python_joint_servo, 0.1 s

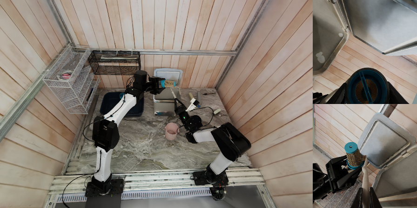R joints 25 97 32 83 5 54, 407 -138 252, 91 31 29, 41 -45 -80, 9. L joints -28 122 115 -9 34 -110, 507 -63 305, 45 -86 -24, 52 4 85, 56. Camera -92 52 865, 61 -8 -79, -9 -100 3
right.servo_j([0.431, 1.692, 0.551, 1.457, 0.093, 0.943])
right.gripper.move(0.009)
left.servo_j([-0.480, 2.132, 2.002, -0.150, 0.589, -1.921])
left.gripper.move(0.056)

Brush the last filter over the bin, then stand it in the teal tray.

right.servo_j([0.418, 1.689, 0.549, 1.499, 0.063, 1.000])
right.gripper.move(0.000)
left.servo_j([-0.473, 2.133, 2.007, -0.175, 0.555, -1.894])
left.gripper.move(0.015)
